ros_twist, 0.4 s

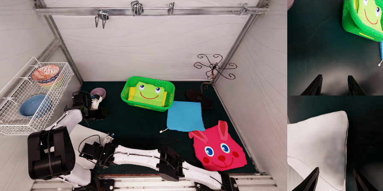R 170 308 40, 39 42 -82, -29 -79 -55, 68. L 372 291 105, 47 -47 -75, -17 -88 45, 46. Camera -58 60 793, 64 -1 -77, -1 -100 0

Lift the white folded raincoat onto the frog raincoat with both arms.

right_twist: {linear: {x: 0.000, y: 0.001, z: -0.024}, angular: {x: 0.00, y: 0.00, z: 0.01}}
right_gripper: {position: 0.068}
left_twist: {linear: {x: 0.000, y: 0.000, z: 0.000}, angular: {x: 0.00, y: 0.00, z: 0.00}}
left_gripper: {position: 0.047}
